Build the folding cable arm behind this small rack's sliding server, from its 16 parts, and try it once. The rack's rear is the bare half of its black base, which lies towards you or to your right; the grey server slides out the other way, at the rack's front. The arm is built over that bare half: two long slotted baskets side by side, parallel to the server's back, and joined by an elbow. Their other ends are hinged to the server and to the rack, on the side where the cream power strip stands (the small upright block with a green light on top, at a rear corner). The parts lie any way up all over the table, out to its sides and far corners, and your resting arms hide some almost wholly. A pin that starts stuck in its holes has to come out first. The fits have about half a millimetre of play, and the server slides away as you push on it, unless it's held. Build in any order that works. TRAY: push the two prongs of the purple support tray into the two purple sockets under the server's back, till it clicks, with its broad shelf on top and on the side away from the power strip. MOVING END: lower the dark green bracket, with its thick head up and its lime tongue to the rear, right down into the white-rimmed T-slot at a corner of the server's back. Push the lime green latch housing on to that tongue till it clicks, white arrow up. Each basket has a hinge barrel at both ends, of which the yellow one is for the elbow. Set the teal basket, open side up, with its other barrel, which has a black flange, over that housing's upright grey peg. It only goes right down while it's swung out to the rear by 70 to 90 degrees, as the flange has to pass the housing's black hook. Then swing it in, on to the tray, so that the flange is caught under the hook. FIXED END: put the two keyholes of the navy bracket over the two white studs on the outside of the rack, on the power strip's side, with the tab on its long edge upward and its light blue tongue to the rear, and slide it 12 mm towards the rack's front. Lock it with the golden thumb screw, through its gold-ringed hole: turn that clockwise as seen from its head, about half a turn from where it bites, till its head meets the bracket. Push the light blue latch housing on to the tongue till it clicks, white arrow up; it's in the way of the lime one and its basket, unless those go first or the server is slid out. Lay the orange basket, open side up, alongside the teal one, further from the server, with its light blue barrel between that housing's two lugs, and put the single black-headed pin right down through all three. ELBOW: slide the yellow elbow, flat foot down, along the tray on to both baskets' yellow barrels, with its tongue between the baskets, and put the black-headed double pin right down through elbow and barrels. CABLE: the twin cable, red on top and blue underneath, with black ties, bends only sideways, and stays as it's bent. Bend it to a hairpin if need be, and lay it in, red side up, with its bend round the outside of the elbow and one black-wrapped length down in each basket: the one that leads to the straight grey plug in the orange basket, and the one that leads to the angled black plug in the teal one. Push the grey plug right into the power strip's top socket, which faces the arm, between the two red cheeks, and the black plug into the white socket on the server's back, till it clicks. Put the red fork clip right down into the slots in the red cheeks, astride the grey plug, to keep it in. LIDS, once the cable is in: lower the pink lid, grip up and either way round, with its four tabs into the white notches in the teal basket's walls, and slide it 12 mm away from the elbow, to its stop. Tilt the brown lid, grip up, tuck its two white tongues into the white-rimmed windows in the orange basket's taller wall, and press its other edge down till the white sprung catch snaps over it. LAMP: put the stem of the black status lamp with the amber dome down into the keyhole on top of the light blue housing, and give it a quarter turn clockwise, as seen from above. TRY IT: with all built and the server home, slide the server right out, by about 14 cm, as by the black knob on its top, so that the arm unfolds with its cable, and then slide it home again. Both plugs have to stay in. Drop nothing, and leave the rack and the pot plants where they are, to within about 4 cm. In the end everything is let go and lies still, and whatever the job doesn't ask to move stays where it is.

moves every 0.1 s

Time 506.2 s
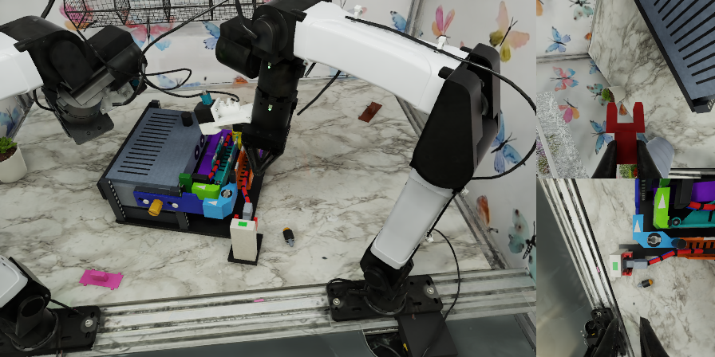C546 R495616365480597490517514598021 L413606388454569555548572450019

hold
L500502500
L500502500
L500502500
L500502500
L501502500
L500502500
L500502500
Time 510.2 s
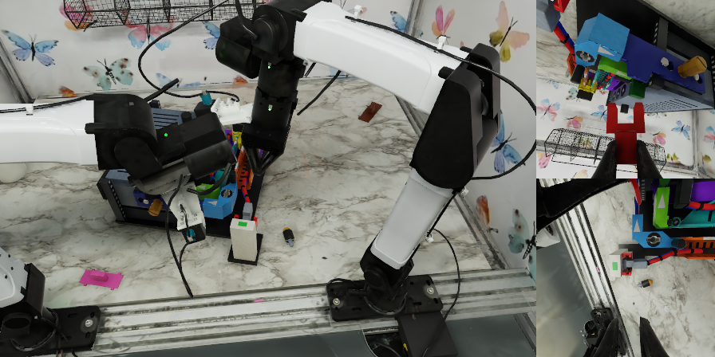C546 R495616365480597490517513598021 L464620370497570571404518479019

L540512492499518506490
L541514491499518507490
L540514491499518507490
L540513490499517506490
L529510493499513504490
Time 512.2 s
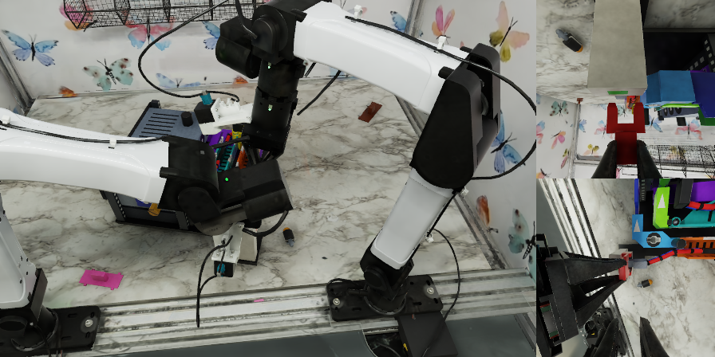C546 R495616365480597490517513598021 L487632363510570571401500515019

L505503497498502500490
L504502498
L503501499
hold
hold
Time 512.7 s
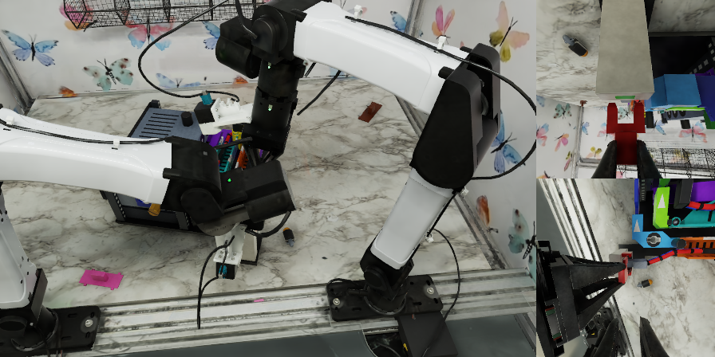C546 R495616365480597490517513598021 L489632362511571569401500516019

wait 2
L499502500
L499504500
L499507500
L498509500
L497510500
L496510499
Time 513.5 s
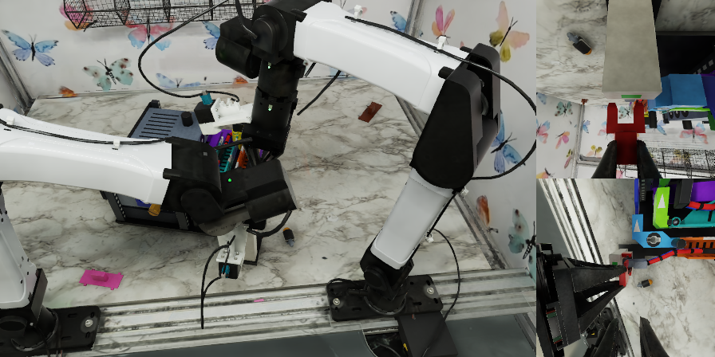C546 R495616365480597490517513598021 L490632362513571569401502516019

L495512499
L495514499
L495516499
L495517500
L495517500
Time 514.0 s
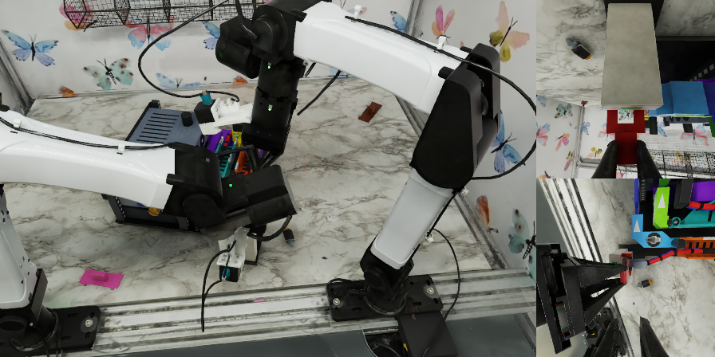C546 R495616365480597490517513598021 L490635362513571569401502516019

L495517500
L495517499
L494519499
L494519499498500503490
L494522499497500503490
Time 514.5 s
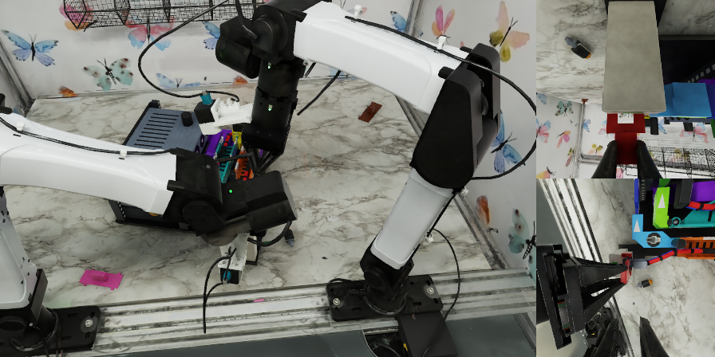C546 R495616365480597490517513598021 L490635362513569571401502517019

L494525497496501503490
L494527497496501503490
L492526496495501505490
L491526495494501506490
L490525494494501507490
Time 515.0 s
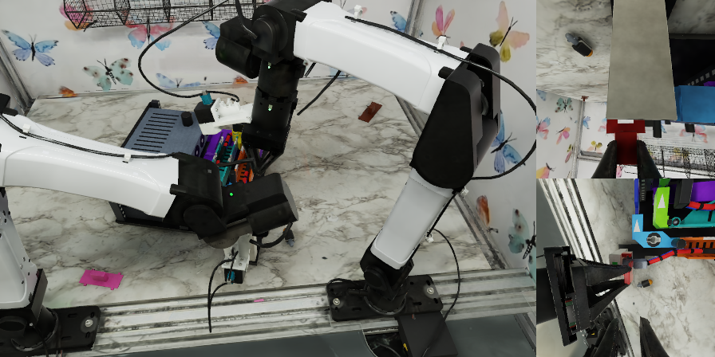C546 R495616365480597490517513598021 L491637363514567573401504516019

L489522494494501506490
L489521495494501506490
L489521495494501506490
L489521494494501506490
L489521493494501506490
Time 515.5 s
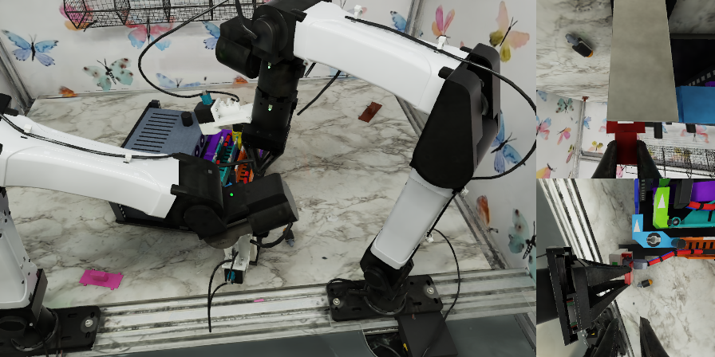C546 R495616365480597490517513598021 L491637363515567573401504517019

L489521493494501506490
L488521494494501506490
L488521494494500506490
L488521494494500506490
L488521494494500506490
L500500500500500500490
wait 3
L499496500
L499491500
L497489499498500501490
L494487498497500502490
L492488497496500503490
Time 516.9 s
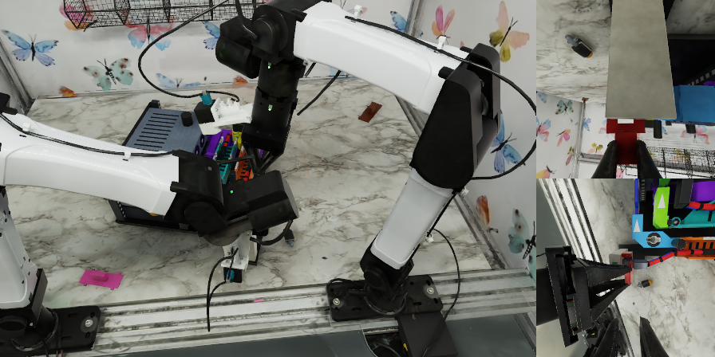C546 R495616365480597490517513598021 L491636363514568572401503517019

L490490496495500504490
L492494496496500503490
L493497496496500502490
L494498496497500501490
L494498496497501501490
L494498496497501501490
L494497496497501502490
L494497496
L494497496
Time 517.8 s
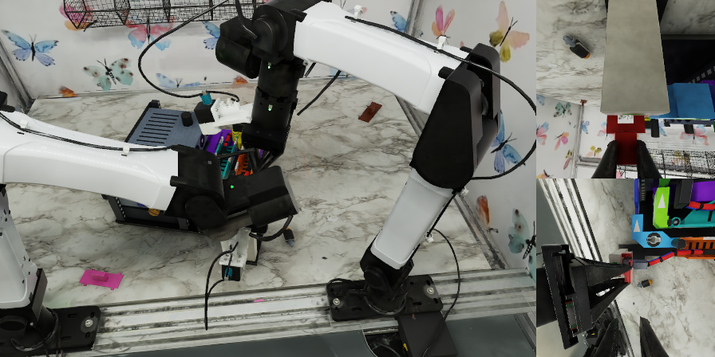C546 R495616365480597490517513598021 L490636363513570570401502516019

L494497496
L495497496
L496498496
L498499496
hold
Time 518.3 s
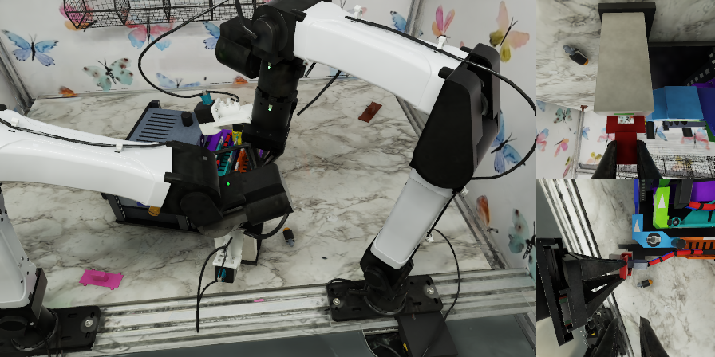C546 R495616365480597490517513598021 L488636362512573567401501517019

L502497503503499499490
L502497503503499499490
L502497503503499499490
L502497502503499499490
L502497502
L502498502
L502498502
L503499502
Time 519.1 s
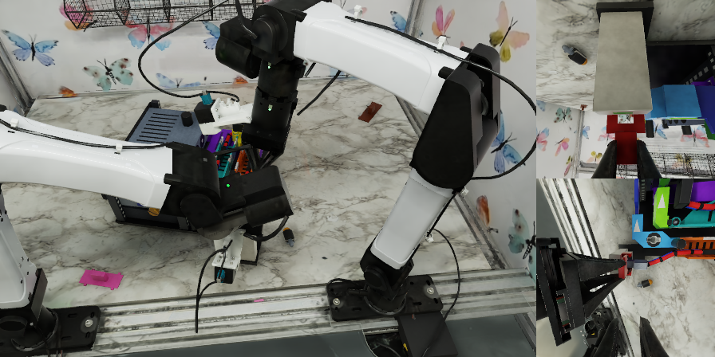C546 R495616365480597490517513598021 L488636361512573568401500517019

L502499503
L502499503
L502499503
L503498504501499498490
L504496505502499497490
L504496505502499497490
L504496505502499497490
L504496505502499497490
L504496505502499497490
L504496503502499498490
L503497503
L503498502
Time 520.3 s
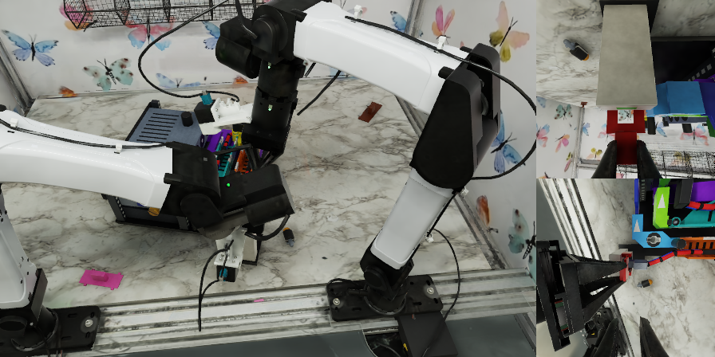C546 R495616365480597490517513598021 L489635362513571569401501517019

hold
hold
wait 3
L499502500
L498504500
L498504500
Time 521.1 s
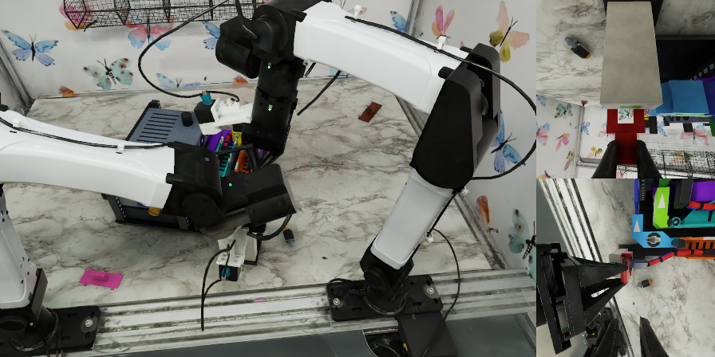C546 R495616365480597490517513598021 L490634362513571569401502517019

L498504500
L497504499
L497505499
L496505500
L496505500
L496504499
L496504499
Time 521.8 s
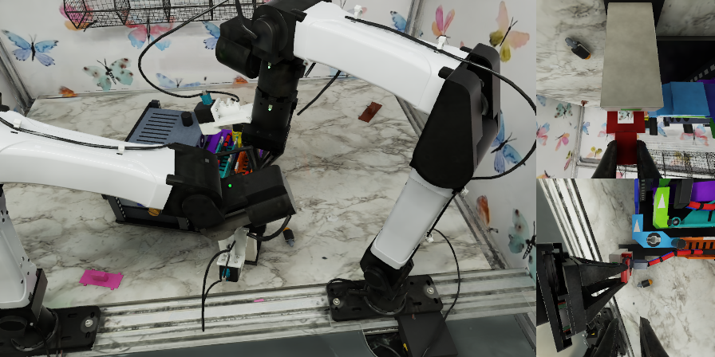C546 R495616365480597490517513598021 L490635362513571569401502516019

L497502500
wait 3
L498500499
L496501499
L496501499
L497501499
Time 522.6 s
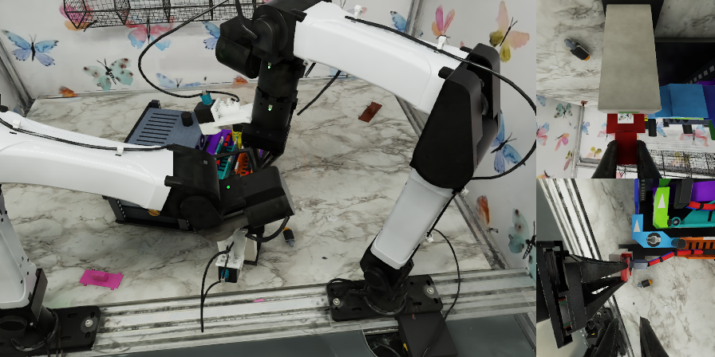C546 R495616365480597490517513598021 L489635362513571570401502516019

L497501499
L497500499
L497501499
L497500499
L497501499
L497500499
L497500499
L497500499
L497500499
L498500499
hold
L498500499
L497500499
L497500499
L498500499
L500500500
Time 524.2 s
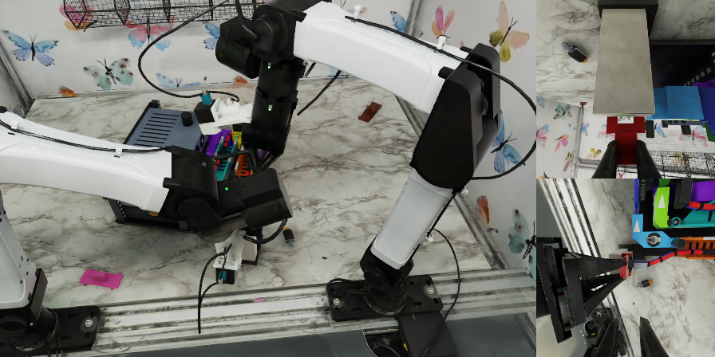C546 R495616365480597490517513598021 L488636362513571569401502516019

L500501500
L500503500
L500504500
L500503500
L500502500
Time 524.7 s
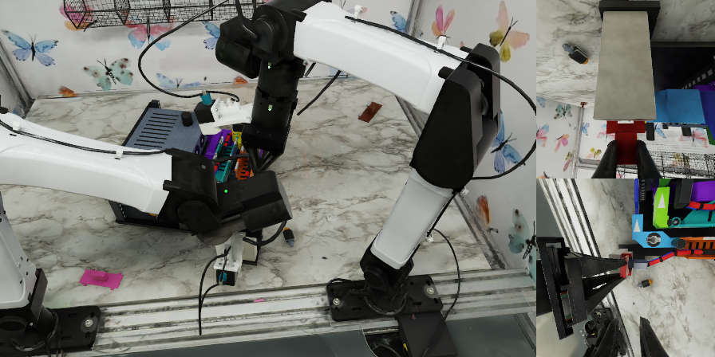C546 R495616365480597490517513598021 L488637362513571569401502516019

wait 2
L500504501
L500507501
L500507501
L500508501
L500510500
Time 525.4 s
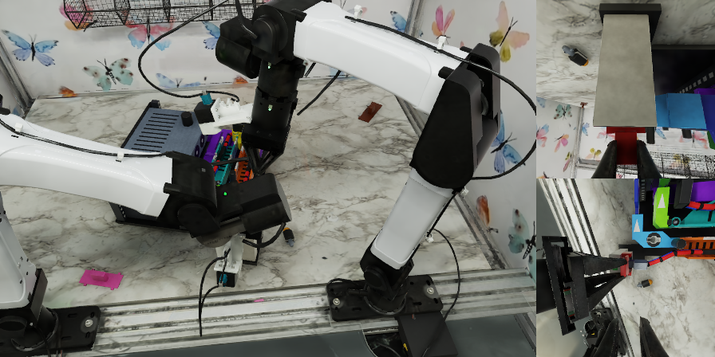C546 R495616365480597490517513598021 L488638362514571570401503516019

L500509500
L500511500499501502490
L499512500
L499512500
L499510500
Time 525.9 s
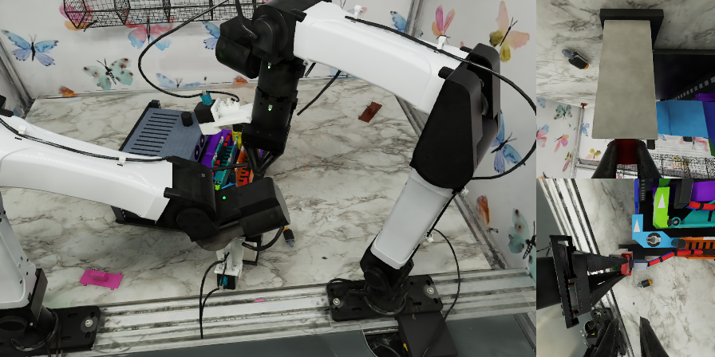C546 R495616365480597490517513598021 L488640362515570570401504517019

L499508500498500503490
L499508500498500503490
L499508500498501503490
L499508500498501503490
L499507500498500503490
L499507500498500503490
L499505500
